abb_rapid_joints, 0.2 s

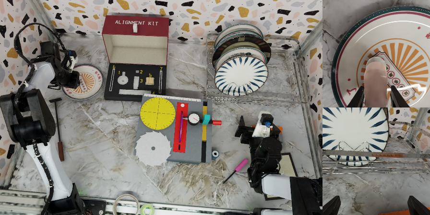R joints 3 88 10 61 8 -1, 351 -310 88, 96 -9 -26, -8 -100 5, 93. L joints 16 131 102 -45 6 21, 488 427 28, 32 -4 -95, -10 -100 1, 37. Camera -7 22 887, 43 2 -90, 8 -100 1
T_ROB_R: MoveAbsJ [3.2,88.0,10.2,61.1,7.8,-1.2], vmax, fine, tool0;
T_ROB_R: g_MoveTo 93.2;
T_ROB_L: MoveAbsJ [15.7,130.7,101.6,-44.9,6.3,20.7], vmax, fine, tool0;
T_ROB_L: g_MoveTo 37.0;

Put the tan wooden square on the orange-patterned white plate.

T_ROB_L: MoveAbsJ [14.8,125.6,103.0,-52.0,5.3,18.6], vmax, fine, tool0;
T_ROB_L: g_MoveTo 36.3;
